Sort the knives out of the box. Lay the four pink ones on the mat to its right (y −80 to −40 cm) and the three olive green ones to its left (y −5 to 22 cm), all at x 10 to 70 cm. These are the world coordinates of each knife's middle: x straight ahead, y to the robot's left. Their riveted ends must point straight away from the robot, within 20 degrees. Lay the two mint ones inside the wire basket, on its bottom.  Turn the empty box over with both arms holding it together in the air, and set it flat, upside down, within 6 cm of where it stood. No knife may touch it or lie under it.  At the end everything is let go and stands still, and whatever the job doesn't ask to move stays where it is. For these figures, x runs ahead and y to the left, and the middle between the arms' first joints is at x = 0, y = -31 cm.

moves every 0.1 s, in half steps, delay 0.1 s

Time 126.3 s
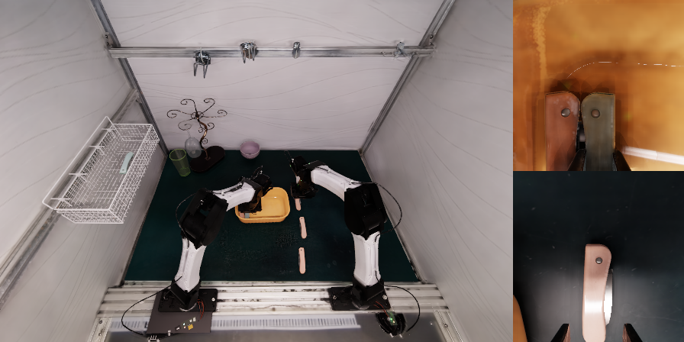C550 R551708380500599516600500501038 L489715368484595525599514509020

L508396491495500491500
L506364495499500493500
L502346493499500493500
L497380487
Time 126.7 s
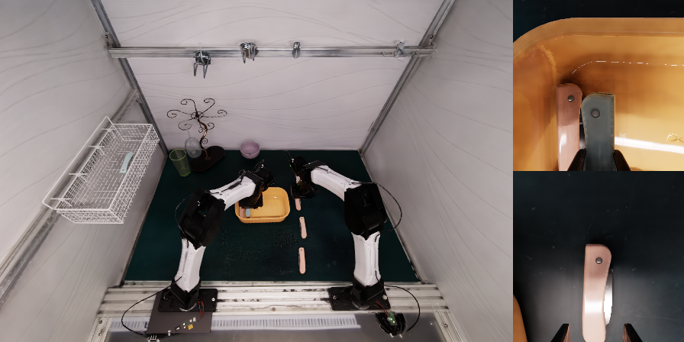C550 R551708380500599516600500501038 L491705369486596523599513509020

L492424481
L488466474494500500500
L490480477
L495478485
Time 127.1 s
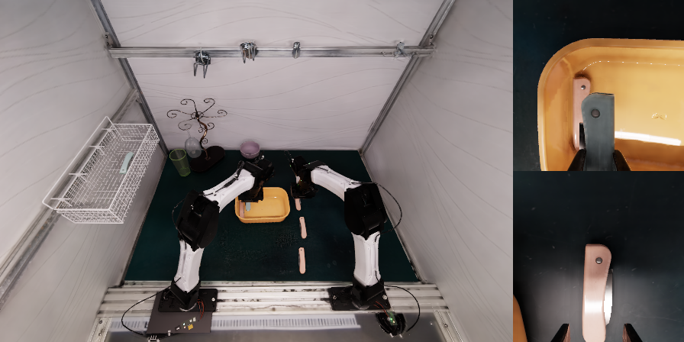C550 R551708380500599516600500501038 L491695369486596523599513509020

L498478488
L499478493500500494500
L500480494502500493500
L500488497
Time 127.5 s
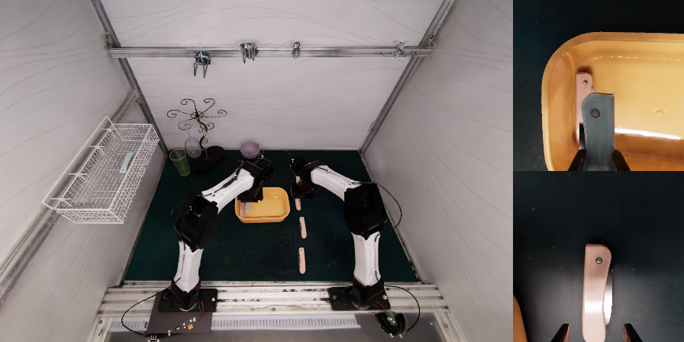C550 R551708380500599516600500501038 L490694368486596522599512508020

hold
L497506500
L497508503
L497506503
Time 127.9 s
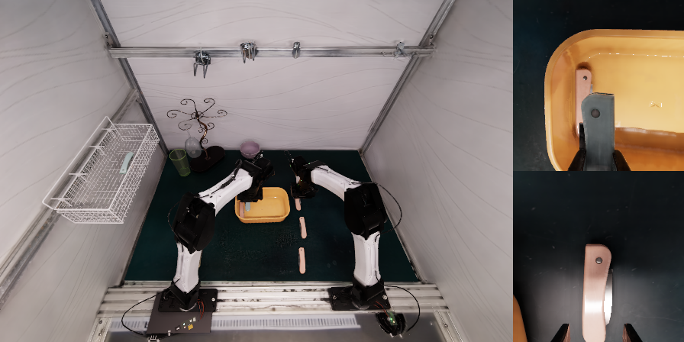C550 R551708380500599516600500501038 L490692367488597523599510508020

L500502506
L500502506
L501502504
L501502504
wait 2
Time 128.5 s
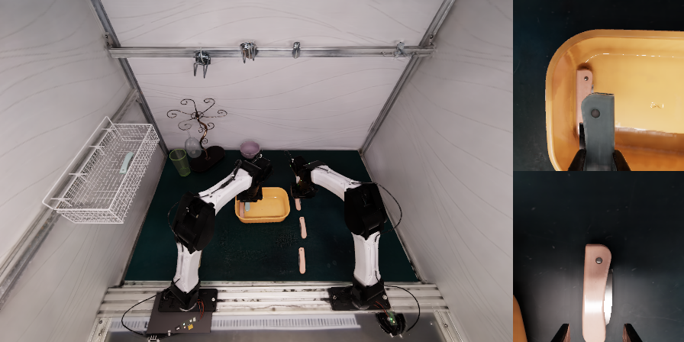C550 R551708380500599516600500501038 L490692367488597523599510509020

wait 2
R471466496500498503500 L484460493507500502500
R443432491500496506500 L466416485514502501500
R421422488501496510500 L453392479521504500500
R408432481499494511500 L444380477524504500500
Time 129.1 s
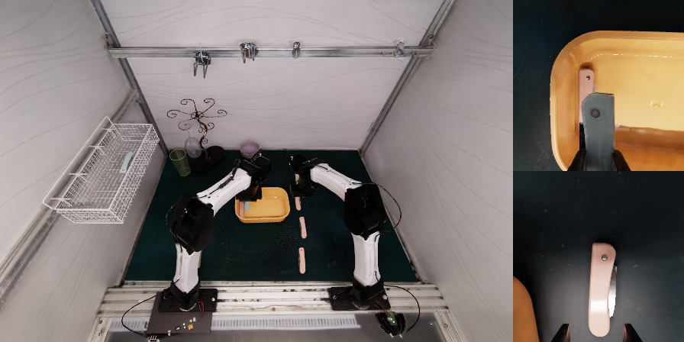C550 R548703381499599517600501501038 L489688366489596525599509509020

R415458468493496511500 L441392474524504503500
R444478471490498506500 L455436481514502507500
R442492476491500508500 L453450479512504508500
R432498479492500509500 L449448478512504508500
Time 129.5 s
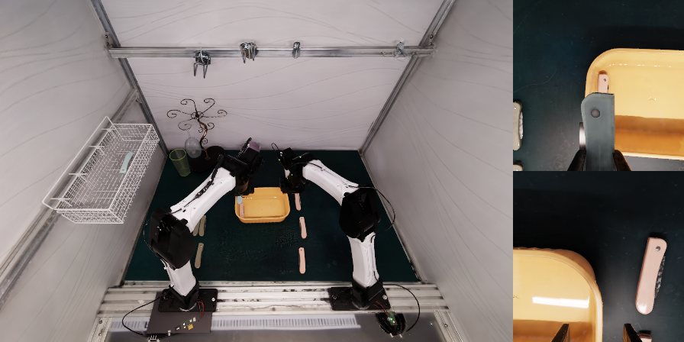C550 R535695379493598517600506506038 L483671364493593537600504509020

R415498478495498512500 L441432474519504507500
R426496481496496511500 L453434479520504504500
R426496481496498511500 L452432478520504504500
R423498484498498513500 L449438480521504506500
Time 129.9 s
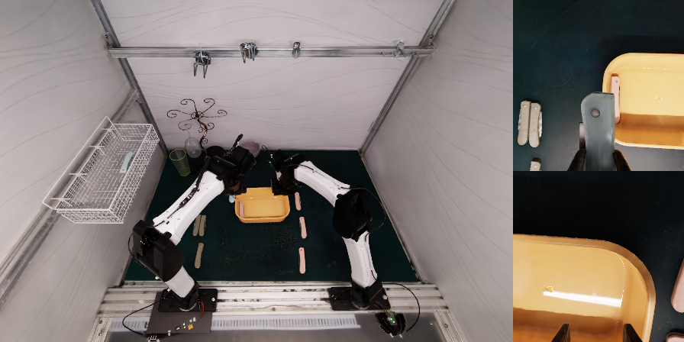C550 R526696377489598515599510508038 L477663361493590543600504508020

R412500483498498513500 L441436477521504506500
R428502483498498510500 L452448481518502506500
R423500484498496513500 L453440482521504506500
R422500485498498513500 L452440481521504506500
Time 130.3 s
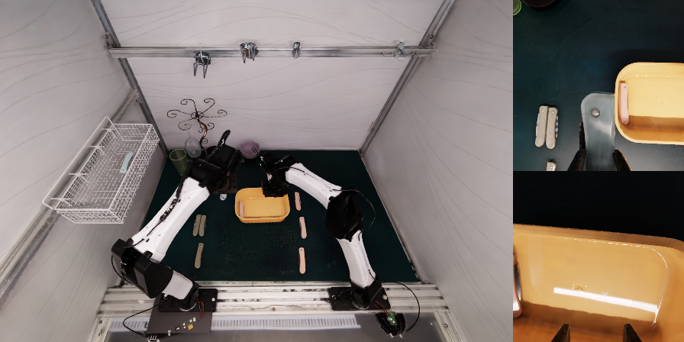C550 R514696374484598514598515510038 L469653358495585553600502507020

R412498486499498514500 L445434479524504506500
R426498484499498511500 L456444482520504504500
R426500479496496511500 L456440482520504504500
R423500481498498513500 L454440484521504506500
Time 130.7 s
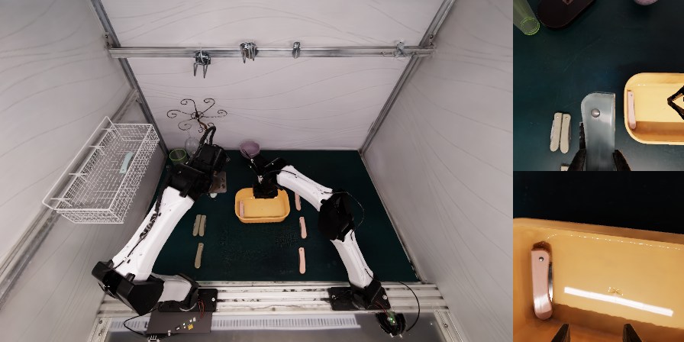C550 R503697373478597514597520512038 L462643355496579561600501506020

R410500484499498514500 L449430480522504505500
R429502482498498510500 L464438483521506503500
R454500484498498507500 L465430480524508500500
R482498489 L466426482524508500500
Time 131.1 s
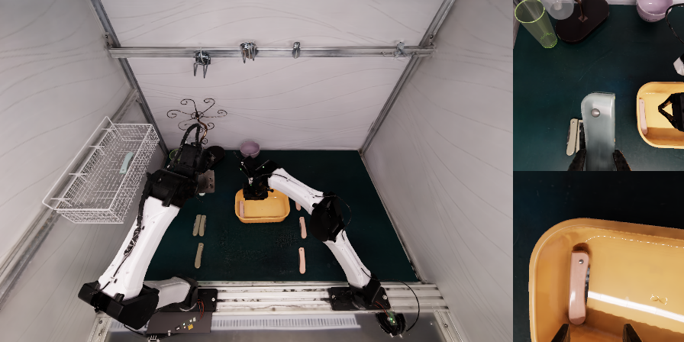C550 R493697372473595514596525514038 L455637353493574567600503507020

R492496494 L458416481528508499500
R495496497 L473426487524510498500
R495496497 L473424484526510499500
R495496497 L473422484526512499500
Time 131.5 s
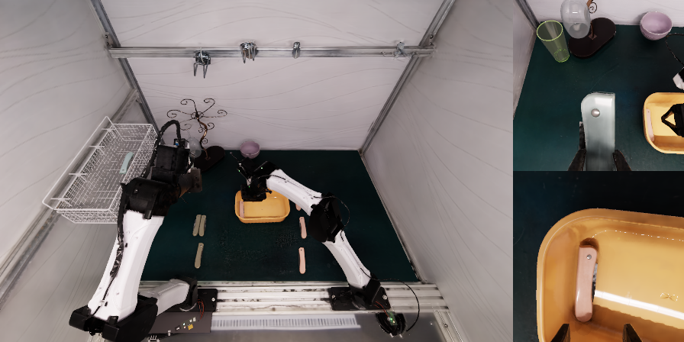C550 R491698370473595513596525515038 L446627349494566574600502507020

R494496500 L464416483528512499500
R496496501 L477428485524512500500
L476428484524514500500
L473428487524516500500
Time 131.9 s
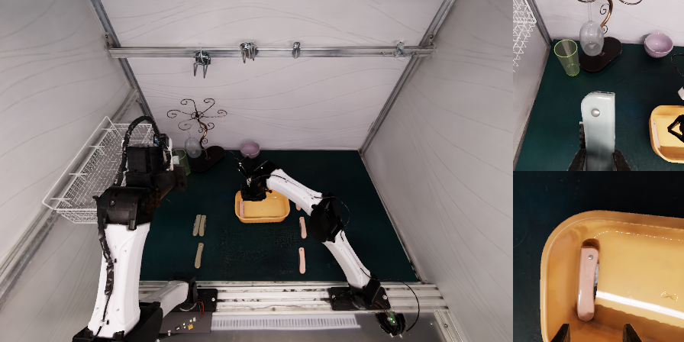C550 R490697370472595513595526514038 L438618346494559580600501507020

R502506499 L456424485527514501500
R502506499 L480438488523516502500
R500506500 L484442490521522503500
R502504499 L475444492520522502500
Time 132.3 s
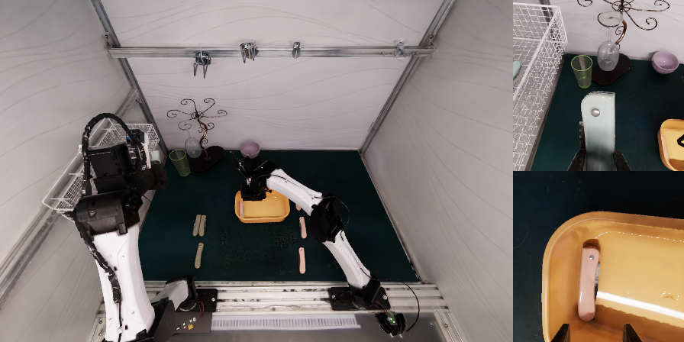C550 R490696370472595514595526514038 L428611344490553584599500511020

R502504499 L450438490523518502500
L476452497518522503500
L483460501515528503500
L474466504513528502500
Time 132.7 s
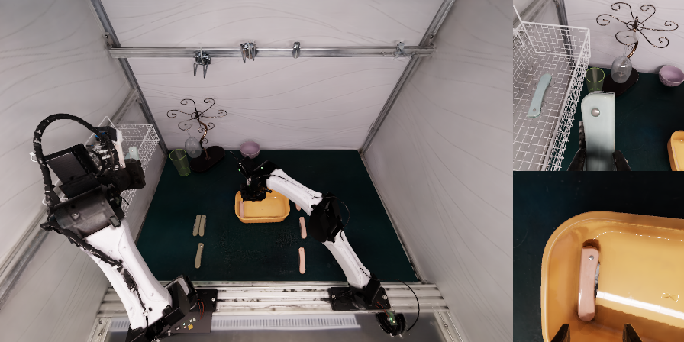C550 R490697370472595513595526514038 L417604341491546588599498511020

L449462499515522503500
L472468501514522504500
L477476504511524504500
L469478503511522504500
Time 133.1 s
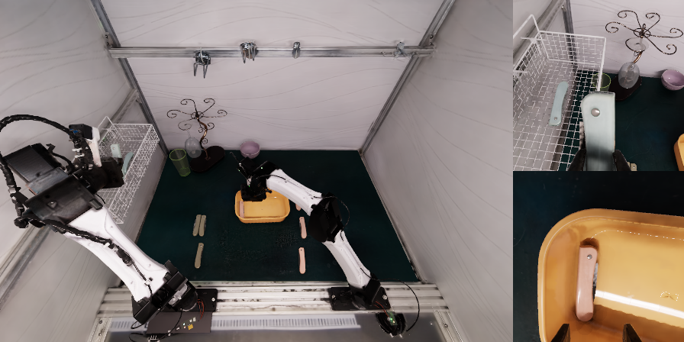C550 R491697370472595513596526514038 L406601341492544589599497510020

L444478503511516507500
L460486505508516503500
L461490507507516502500
L457486505508516503500
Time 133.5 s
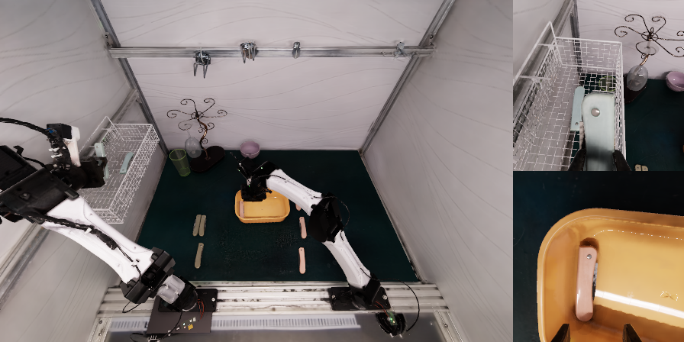C550 R491697370473595513596526514038 L395601341495543590600497507020

L442484503510514505500
L460490505507514502500
L488526510494512500500
L513554512484512500500
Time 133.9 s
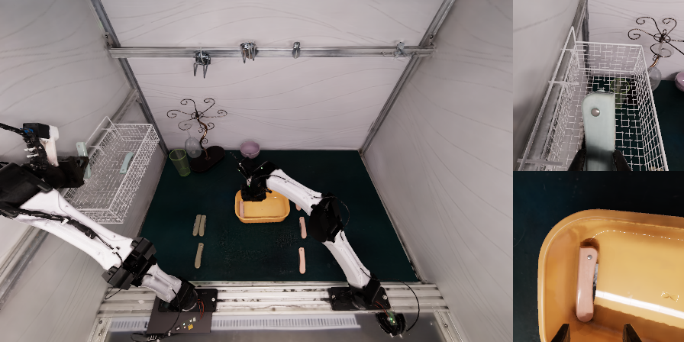C550 R491697370472595513596526514038 L384600341496542591600498505020

L523564512479510503500
L520570512472508508500
L515574511469506510500
L508570509471504509500
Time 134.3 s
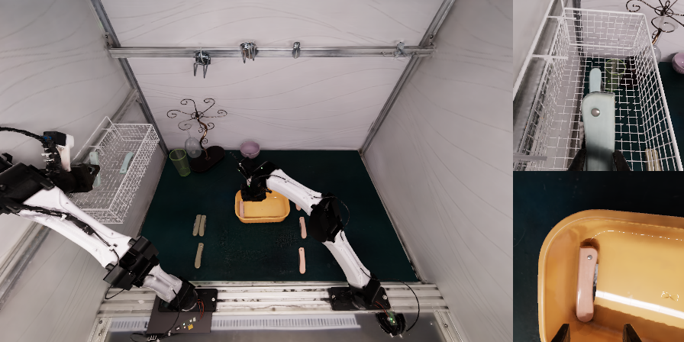C550 R491697370472595513596526514038 L385612342501553585600495502020

L502570506468502509500
L498564504469502510500
L501560502469504510500
L503558500470504508500
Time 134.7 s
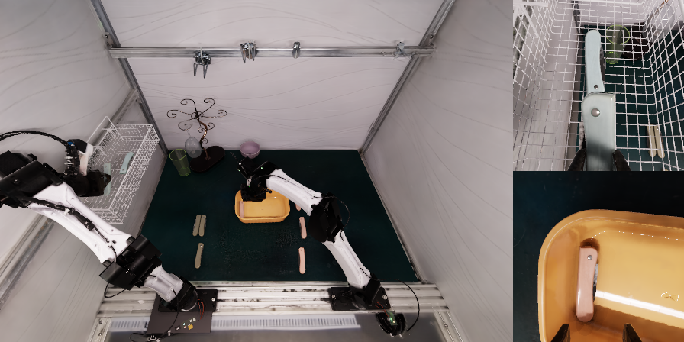C550 R491697370472595513596526514038 L386623343502566575600495502020

L503538500478504505515
L503522500487504503515
L501512502494502500509
L502510506
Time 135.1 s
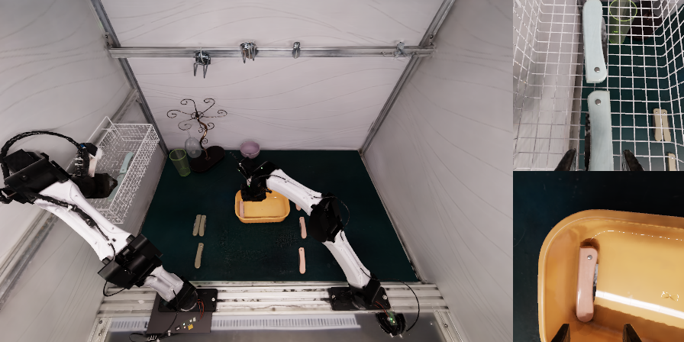C550 R491697370472595513596526514038 L386629342500575566600499502034

L504508507
L504508507
L504476507516504500500
L502442506530502501500
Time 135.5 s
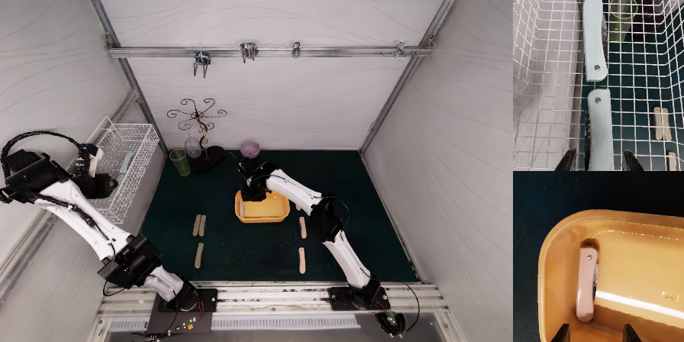C550 R491697370472595513596526514038 L386630342500575566600499502034

L504438507531504502500
L503414503539502503500
L507402502544504505500
L507396499545504504500
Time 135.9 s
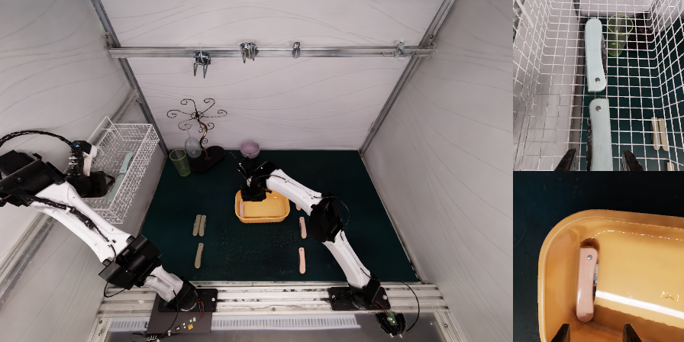C550 R491697370472595513596526514038 L386624343500568573600498502034

L511420501535504501500
L511430501531504500500
L510440502527504498500
L507438499526502499500
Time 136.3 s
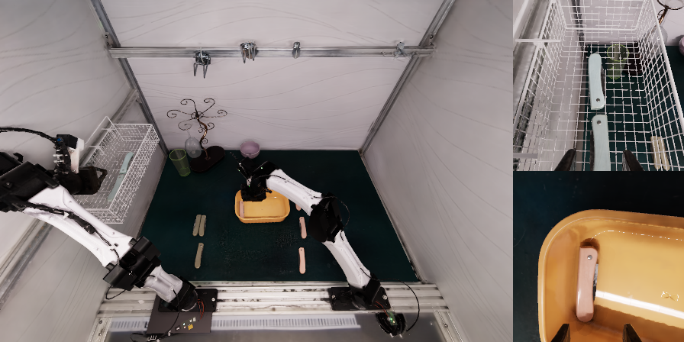C550 R491697370472595513596526514038 L386614342499557582600499501034

L507442499524504498500
L506452500520504496500
L504462499517502496500
L507466499516502494500
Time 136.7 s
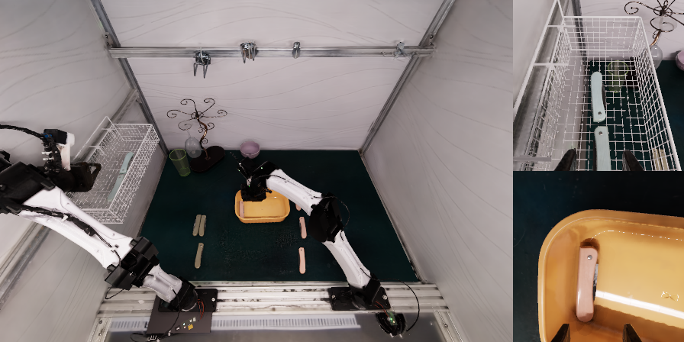C550 R491697370472595513596526514038 L385608342499550587600501501034

L509466498516502494500
L507462496516502497500
L507464496514502498500
L507472499512502498500
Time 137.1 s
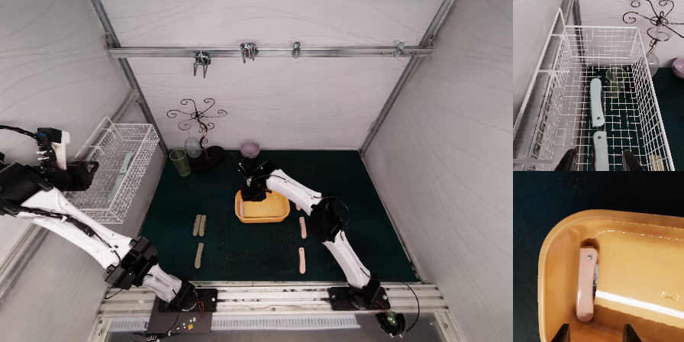C550 R491697370472595513596526514038 L385605342499546589600500501034

L507482499509502495500
L507486499506502495500
L507486499507502496500
L504486499507502496500
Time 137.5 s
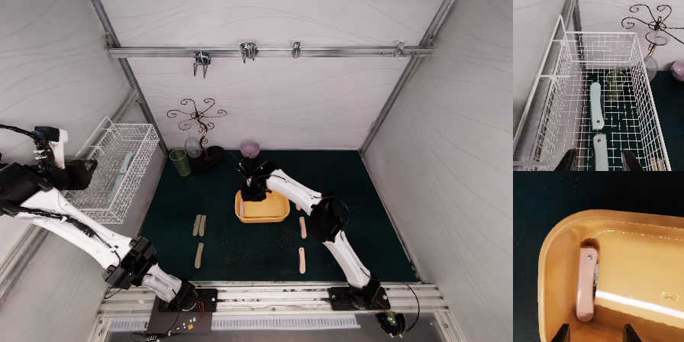C550 R491697370472595513596526514038 L386604342500545589600500501034

L504488499506502498500
L504490499
L504492499
hold
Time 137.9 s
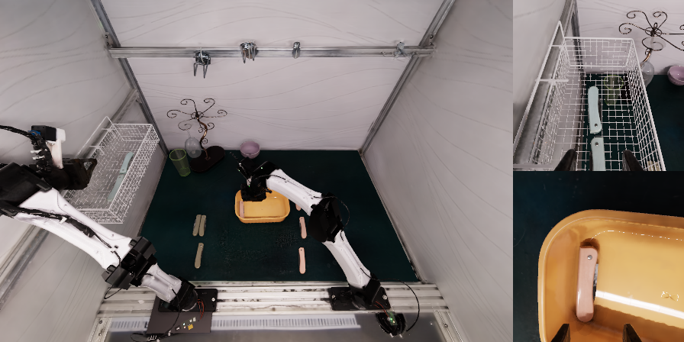C550 R491697370472595513596526514038 L386602341501542591600499500034

hold
hold
hold
hold
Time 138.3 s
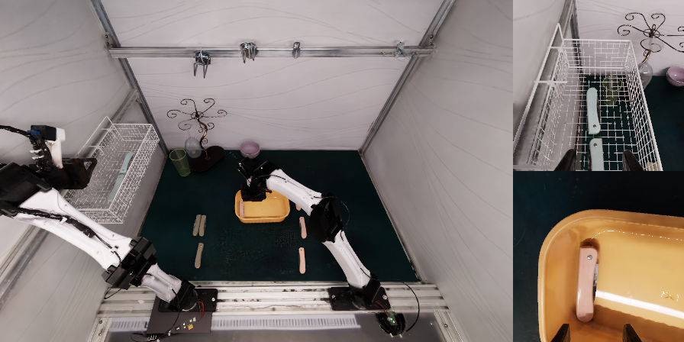C550 R491697370472595513596526514038 L387602341501542591600498499034

hold
R480522501500504494500
R462546501504508489500
R454554502502508487500
R471582493499506483500
